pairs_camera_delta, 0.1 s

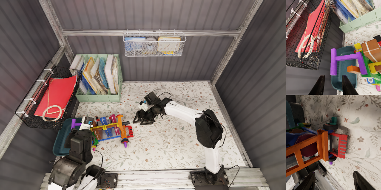R -28 174 860, -69 57 46, 69 31 65, 60. L -314 172 648, -53 -35 77, 71 31 63, 27. Camera 894, 0 -63 -78

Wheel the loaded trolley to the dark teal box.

R: grip=-1 | L: position x=+0 y=+0 z=+0 grip=-1
